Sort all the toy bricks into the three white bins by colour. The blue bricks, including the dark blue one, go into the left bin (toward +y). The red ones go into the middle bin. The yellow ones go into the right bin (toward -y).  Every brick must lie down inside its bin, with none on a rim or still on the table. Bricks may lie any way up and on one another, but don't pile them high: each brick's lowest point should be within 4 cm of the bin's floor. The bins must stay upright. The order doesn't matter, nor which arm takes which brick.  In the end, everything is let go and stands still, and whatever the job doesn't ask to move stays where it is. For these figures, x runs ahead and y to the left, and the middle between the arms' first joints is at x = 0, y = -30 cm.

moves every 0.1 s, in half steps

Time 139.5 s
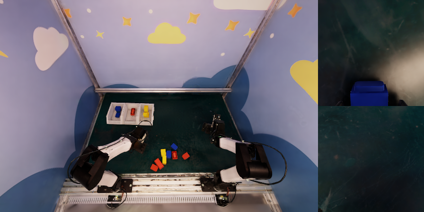C552 R598711371519562576597502474097 L468723334511596524590500457053

hold
L500500500500498500460
L500500500500498500460
L500500500500498500466
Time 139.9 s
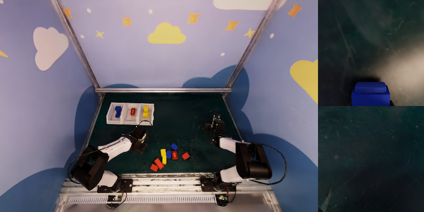C552 R598711371519562576597502474097 L468723334511596524590500457031

L500500500500498500470
L500500500500498500470
L500500500500500500470
L494468506500498500490
L491434511499496502490
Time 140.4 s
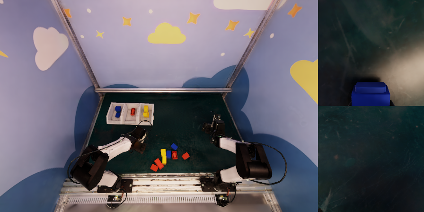C552 R598711371519562576597502474097 L467723333510597523591500458031

L474404531500490500490
L464382550503488499490
L448400553500490500490
L444424540495494504490
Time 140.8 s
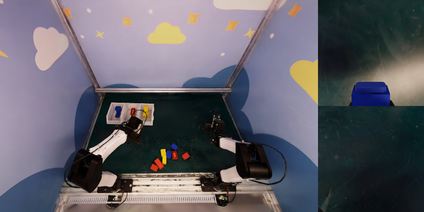C552 R598711371519562576597502474097 L462707344509596528594500467031

L444446536491498504490
L448458538491498504490
L448464545492498502490
L449464548494500501490
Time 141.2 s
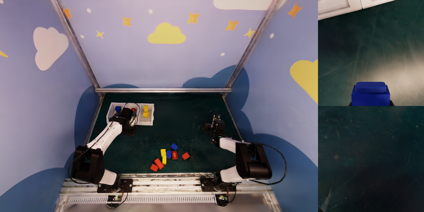C552 R598711371519562576597502474097 L452701352506597525596501473031

L448466553497500501490
L448468557498500499490
L448470557498498499490
L448470560498498499490
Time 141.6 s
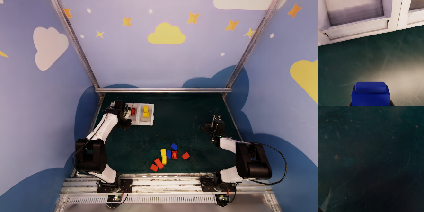C552 R598711371519562576597502474097 L442697362505597525598501478031

L450472558498498499490
L448474560498498499490
L448478560498498499490
L448480560498496499490
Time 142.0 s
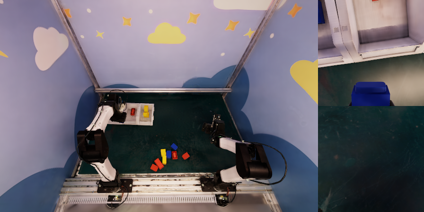C552 R598711371519562576597502474097 L433695373504597525599501483031

L448486560497496498490
L448490560497496498490
L450498561497496498490
L452504557498496499490
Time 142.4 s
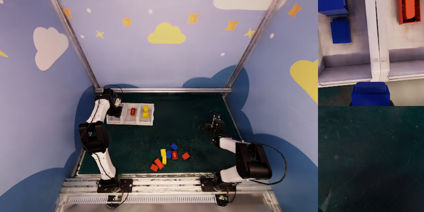C552 R598711371519562576597502474097 L423695385503597525599500488031

L457514558498496499490
L459520557498494499490
L463534555498494499490
L468546551498494499490
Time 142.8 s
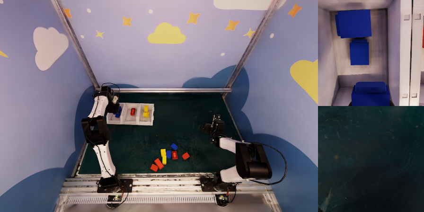C552 R598711371519562576597502474097 L416701394502597524600500492031

L479554541498494499490
L487548536
L492538532504496500490
L492516528506496501490
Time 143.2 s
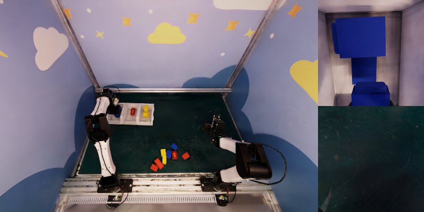C552 R598711371519562576597502474097 L415711398502598521600499494031

L494512525508496503490
L496514521506498501490
L496518518
L497524512
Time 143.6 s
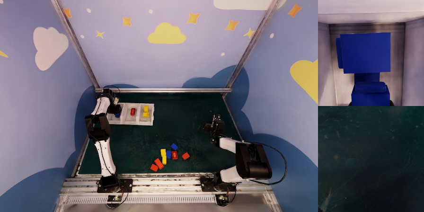C552 R598711371519562576597502474097 L414712401502597524600500494031

L499528509
L500526507
L500524507
L501524506
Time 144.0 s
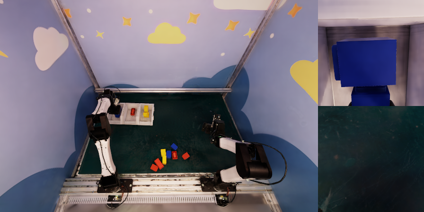C552 R598711371519562576597502474097 L414715402502597524600500494031

L501518503
L501514503
L501508503
L501508503
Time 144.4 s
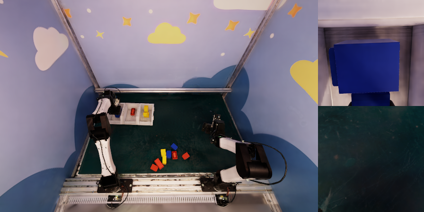C552 R598711371519562576597502474097 L414717402502597524600500494031

L502506501
L502506501
L502506501
hold
hold
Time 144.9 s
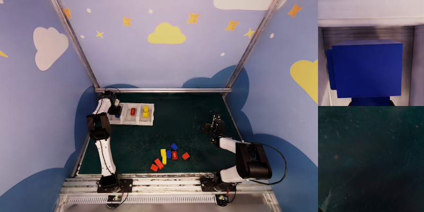C552 R598711371519562576597502474097 L414718402502597524600500495031

hold
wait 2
L500496500500500500514
L500494500500500500509
L500468493500500500507
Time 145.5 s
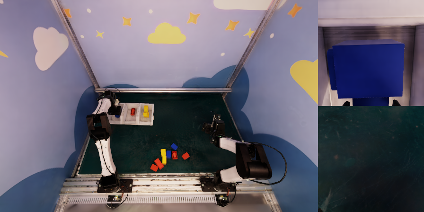C552 R598711371519562576597502474097 L414718402501597523600500495040

L500440486
L500398474
L500358469
L516346456503510502500
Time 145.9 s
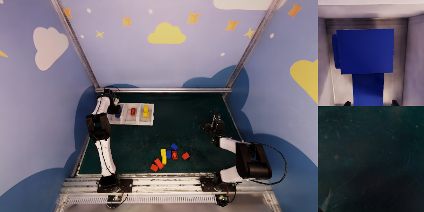C552 R598711371519562576597502474097 L414711399502598521600499495039

L532350442505520503500
L552388429501528503500
L561426425498534503500
L575464425493538503500
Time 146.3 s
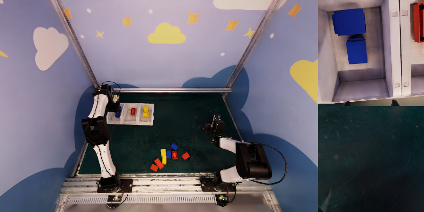C552 R598711371519562576597502474097 L420696391502598522599501485039

L578480428494540501500
L574480435497538501500
L570474440502538501500
L571472447507538500500
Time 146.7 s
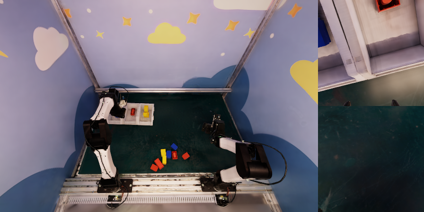C552 R598711371519562576597502474097 L431698380505599514595500468039

L572474449507538500500
L574478450507538497500
L574480450507538497500
L575482448505538496500
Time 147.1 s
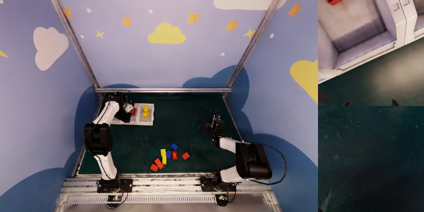C552 R598711371519562576597502474097 L443698372506599512587500451039

L575482448506538494500
L575482448506538494500
L573484447506536494500
L574486445504536493500
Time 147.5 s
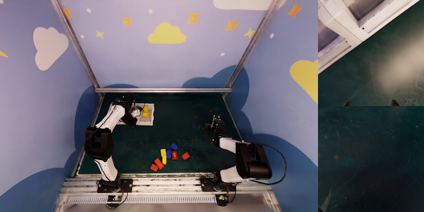C552 R598711371519562576597502474097 L454699364509599510577500436039

L574486445505536492500
L574488445505536492500
L573488444505536492500
L574488445505536492500
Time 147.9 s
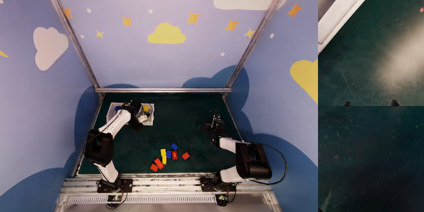C552 R598711371519562576597502474097 L466700356511599508565499424039

L573488444504536490500
L573488444504536490500
L574488442504536490500
L572490441504536490500
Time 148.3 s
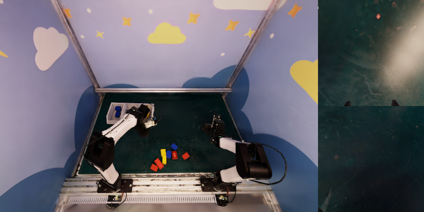C552 R598711371519562576597502474097 L477701348514599506550498413039

L572490441504536490500
L572490441503534488500
L571490443503534488500
L571490443503534488500
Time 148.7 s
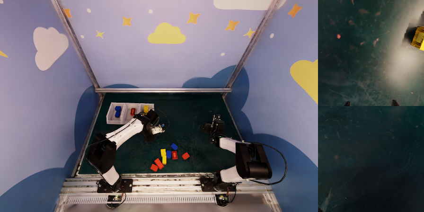C552 R598711371519562576597502474097 L488703339516599504534498406039

L571490443503534488500
L572490441503534488500
L572492441503534488500
L566492444503532488500
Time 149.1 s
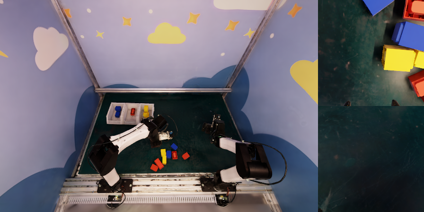C552 R598711371519562576597502474097 L500703331520598503518499402039

L557494451502530489500
L546496460501524491500
L529498473500518493500
L527498476497516493500
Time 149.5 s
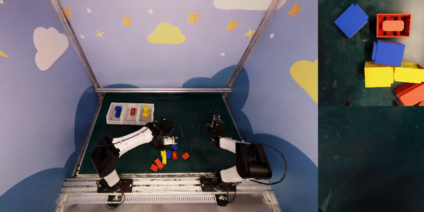C552 R598711371519562576597502474097 L507703326523597502507501400039

L524500477497514493500
L525502475496514495500
L527498476499514494500
L524498480499514494500
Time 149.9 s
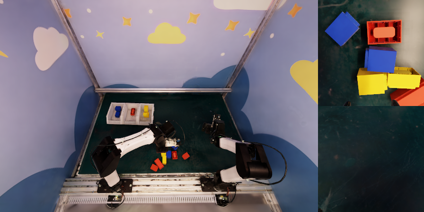C552 R598711371519562576597502474097 L509704323523597501503500400039

L522496483499514494500
L522496483499512494500
L522494483499512494500
L519492488499510494500
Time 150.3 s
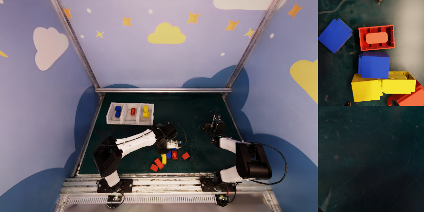C552 R598711371519562576597502474097 L511705321523597500499500400039

L514490492499508494500
L512490496497506493500
L512488496497506493500
L512488496499506494500
L512488496499506494500
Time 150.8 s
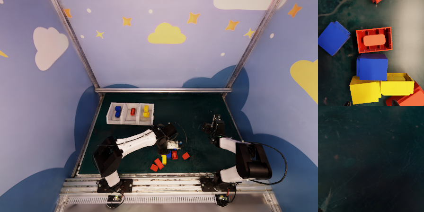C552 R598711371519562576597502474097 L512705321524597500498500400039

L509490496499504494500
L505492496
L502496497
L501496498
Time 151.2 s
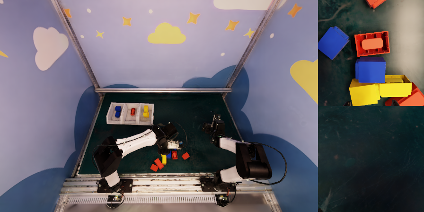C552 R598711371519562576597502474097 L513704321526597498496499400039

hold
hold
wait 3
L504516500500502500515
L509534501500502500515
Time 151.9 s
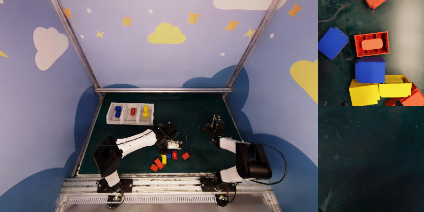C552 R598711371519562576597502474097 L513704321526596499496500400050

L513550499500504500508
L512566496
L504560493
L505554496
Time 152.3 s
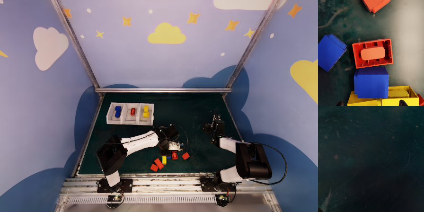C552 R598711371519562576597502474097 L516710321527596498494500400054

L504546498
L502544497
L499546494
L499542494
